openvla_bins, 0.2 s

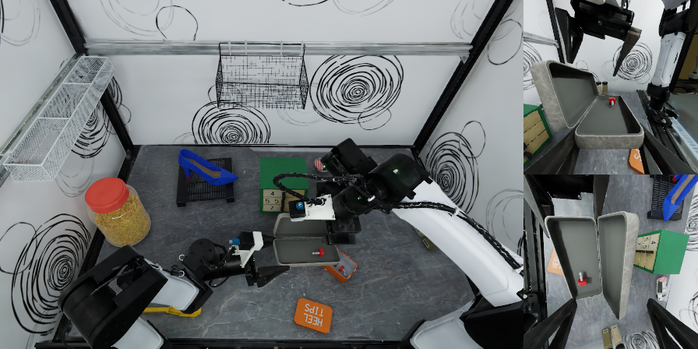R 142 106 688, -29 42 86, -9 -91 42, 92. L 45 190 709, 98 -17 5, 16 76 -63, 69. Camera 861, 1 -64 -76

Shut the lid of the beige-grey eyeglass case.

127 128 129 129 128 129 254 128 128 128 128 128 128 75
